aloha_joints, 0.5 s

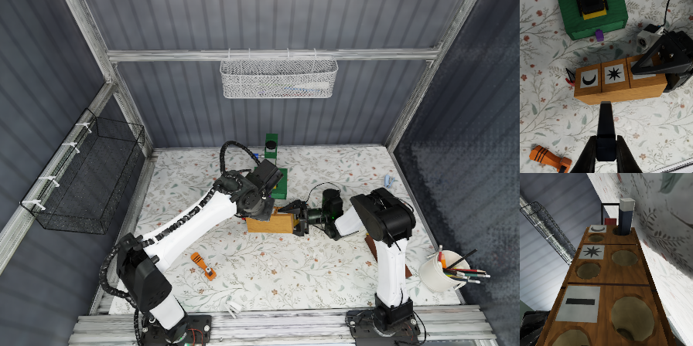R joints 18 124 44 64 -73 105, 319 -30 77, -3 100 -8, -50 -9 -86, 70. L joints -46 95 93 -67 -10 -24, 280 55 210, 36 -13 -92, -34 -94 0, 17. Camera -122 54 880, 63 -1 -77, -2 -100 -1
[-0.803, 1.662, 1.629, -1.170, -0.177, -0.427, 0.18, 0.314, 2.162, 0.777, 1.110, -1.270, 1.826, 0.76]

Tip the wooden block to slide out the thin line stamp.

[-0.803, 1.662, 1.629, -1.170, -0.177, -0.427, 0.00, 0.351, 2.102, 0.720, 1.156, -1.332, 1.898, 0.31]
